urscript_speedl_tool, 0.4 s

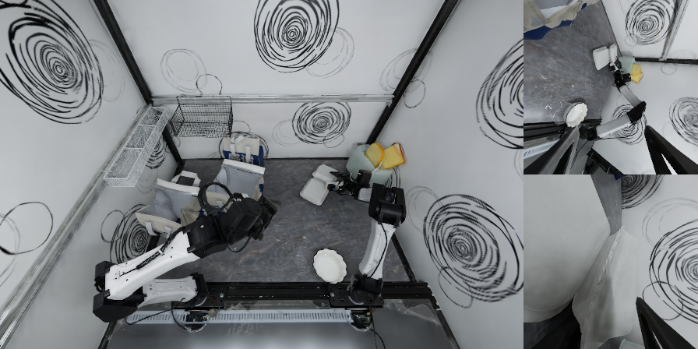R 395 853 689, -56 36 75, 1 -90 44, 60. L 34 564 307, 63 52 58, 38 -85 35, 83. Camera 900, 0 77 64, 100 0 0

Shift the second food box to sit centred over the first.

speedl(in_tool([0.008, 0.019, -0.002, 0.02, 0.00, 0.00]), a=5) # right
rq_move(133) # right
speedl(in_tool([0.000, 0.000, 0.000, 0.00, 0.00, 0.00]), a=5) # left
rq_move(23) # left
